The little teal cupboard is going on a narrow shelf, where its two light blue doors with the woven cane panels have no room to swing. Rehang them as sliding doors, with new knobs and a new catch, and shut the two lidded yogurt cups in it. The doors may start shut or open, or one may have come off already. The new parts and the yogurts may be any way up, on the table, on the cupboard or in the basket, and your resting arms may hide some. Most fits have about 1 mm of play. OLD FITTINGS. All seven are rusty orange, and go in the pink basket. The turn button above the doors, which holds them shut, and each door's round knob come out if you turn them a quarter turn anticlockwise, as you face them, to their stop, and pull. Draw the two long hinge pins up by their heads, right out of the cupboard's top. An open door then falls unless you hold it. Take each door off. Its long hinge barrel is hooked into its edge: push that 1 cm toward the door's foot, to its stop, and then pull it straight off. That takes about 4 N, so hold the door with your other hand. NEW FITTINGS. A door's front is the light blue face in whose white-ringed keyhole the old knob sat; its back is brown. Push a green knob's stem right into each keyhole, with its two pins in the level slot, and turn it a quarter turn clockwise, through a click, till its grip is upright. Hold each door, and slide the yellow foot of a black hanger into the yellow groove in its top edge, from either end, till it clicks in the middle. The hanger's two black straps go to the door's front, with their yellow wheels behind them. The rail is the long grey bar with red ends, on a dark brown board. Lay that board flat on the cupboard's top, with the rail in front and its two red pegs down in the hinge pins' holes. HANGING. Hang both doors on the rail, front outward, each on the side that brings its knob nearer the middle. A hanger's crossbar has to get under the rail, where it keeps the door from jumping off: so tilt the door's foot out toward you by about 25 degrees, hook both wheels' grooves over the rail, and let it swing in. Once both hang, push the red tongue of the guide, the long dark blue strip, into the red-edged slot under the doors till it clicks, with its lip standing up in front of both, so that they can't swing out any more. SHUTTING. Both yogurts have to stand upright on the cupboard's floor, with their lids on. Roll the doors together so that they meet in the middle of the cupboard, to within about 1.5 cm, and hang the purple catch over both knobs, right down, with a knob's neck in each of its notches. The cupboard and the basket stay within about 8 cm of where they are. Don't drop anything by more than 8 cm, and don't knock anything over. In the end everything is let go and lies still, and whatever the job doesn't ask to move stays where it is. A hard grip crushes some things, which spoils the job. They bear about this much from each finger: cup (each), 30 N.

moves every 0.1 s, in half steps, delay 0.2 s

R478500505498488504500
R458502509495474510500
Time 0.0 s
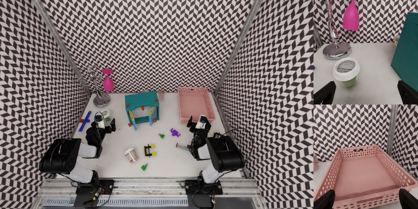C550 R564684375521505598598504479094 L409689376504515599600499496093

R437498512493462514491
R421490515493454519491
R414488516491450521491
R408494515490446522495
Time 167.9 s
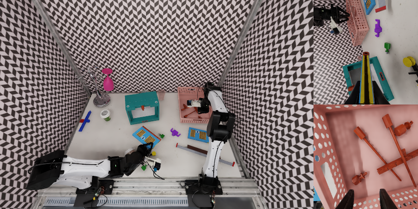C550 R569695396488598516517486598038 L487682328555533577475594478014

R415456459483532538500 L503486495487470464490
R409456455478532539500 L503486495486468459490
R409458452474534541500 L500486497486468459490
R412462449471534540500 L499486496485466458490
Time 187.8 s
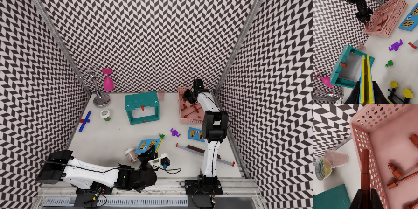C550 R546688424469575559580554473014 L492668318536519591549580464014

R520550585521516487490
R516552562518512490490
R513548549515510493490
R513542539512510492490
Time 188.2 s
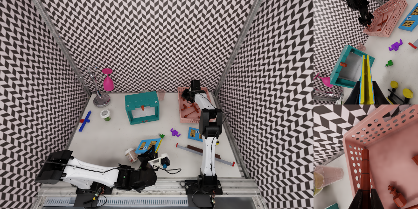C550 R547695435475572564581552473014 L492668318536519591549580464014

R512548532508510494490
R512552524505508493490
R510552521505508493490
R511550519505508493490
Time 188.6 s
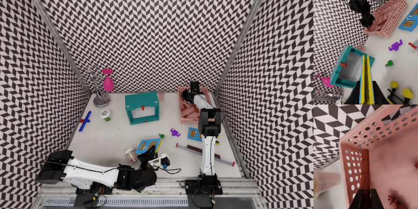C550 R548699437475570567581553474014 L492668318536519591549580464014

R511546519505508493490
R510544521505508493490
R510542521505508493490
R511544519505508493490
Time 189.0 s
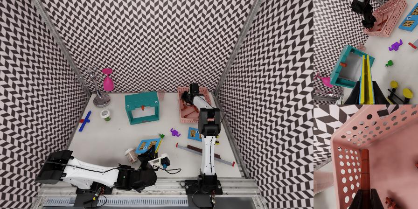C550 R548702437475571566581552474014 L492668318536519591549580464014

R511540519505508493490
R510534518503508495490
R511530519505508493490
R511526519505508493490
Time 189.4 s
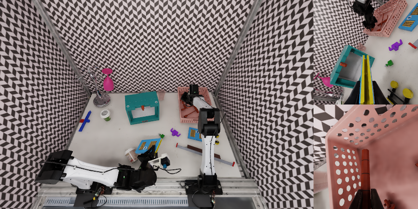C550 R548705437475571566581552474014 L492668318536519591549580464014

R511526519505508493520
R510528518503508495520
R507524515503506495516
R506516510502506496500
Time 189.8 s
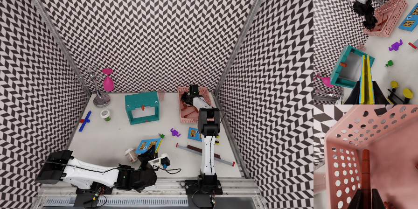C550 R548706438477570567581552474024 L492668318536519591549580464014

R502502509
R501494504
R500494503
R498494501
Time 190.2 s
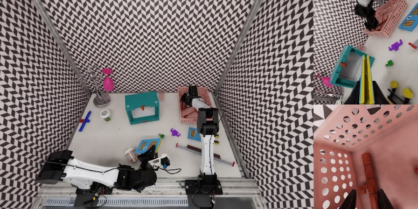C550 R549709439480571568582550472032 L492668318536519591549580464014

R500496500
hold
hold
hold
R500496500
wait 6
R500474497497500500500 L481504508491500492490
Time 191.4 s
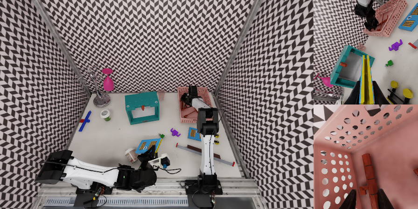C550 R549709439480570568582550472032 L492668318536519591549580464014

R499452493 L462508517483498486490
R496424493500500500500 L441506524475496477490
R494406490503498497500 L427504525472496474490
R494398490506498498500 L433512520473496478490
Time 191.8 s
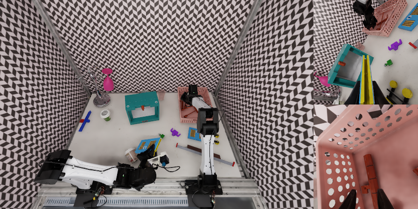C550 R549707439480571567582550471032 L491668320535522591552576461014

R482386473518498493500 L435518519472498479490
R474384457526498491500 L436524518472500479490
R468398444528496489500 L435524516473500481490
R463410445529496488500 L436520515472500479490
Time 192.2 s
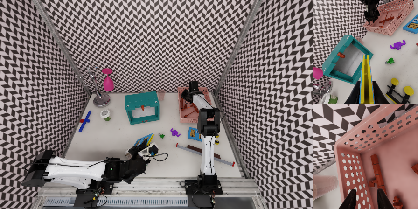C550 R548697437481571568582549471032 L481666325536528589564562455014

R466424445531496487500 L442518512472500479490
R469436439528498487500 L442522512472502479490
R467438436530498485500 L444522511472502479490
R465432438532500486500 L445522510471504478490
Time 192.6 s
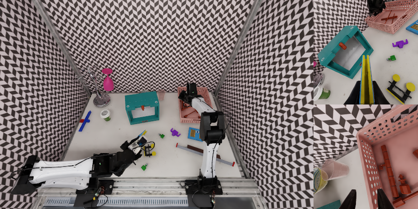C550 R541688426482566573585548478032 L471665329537533587573547450014

R465432438532500486500 L450520509471506478490
R464436439534500484500 L452520509471506478490
R465440438534500484500 L456520506471508478490
R467448436532500486500 L460520503469510476490
